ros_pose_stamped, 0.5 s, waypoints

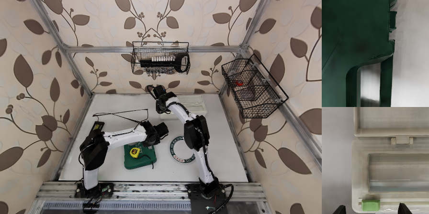R 482 -73 121, 44 2 -90, 1 -100 -2, 46. L 261 11 67, 29 11 -95, 28 -96 -2, 35. Camera -111 -70 881, 62 1 -78, 1 -100 -1
right_pose: {position: {x: 0.4817, y: -0.0735, z: 0.1214}, orientation: {x: -0.973, y: -0.005, z: -0.228, w: 0.012}}
right_gripper: {position: 0.0465}
left_pose: {position: {x: 0.2609, y: 0.0107, z: 0.0670}, orientation: {x: -0.978, y: -0.137, z: -0.152, w: 0.034}}
left_gripper: {position: 0.0345}

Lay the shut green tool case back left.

right_pose: {position: {x: 0.4795, y: -0.0727, z: 0.0843}, orientation: {x: -0.978, y: -0.012, z: -0.208, w: 0.000}}
right_gripper: {position: 0.0358}
left_pose: {position: {x: 0.2627, y: 0.0067, z: 0.0363}, orientation: {x: -0.978, y: -0.131, z: -0.159, w: 0.028}}
left_gripper: {position: 0.0332}
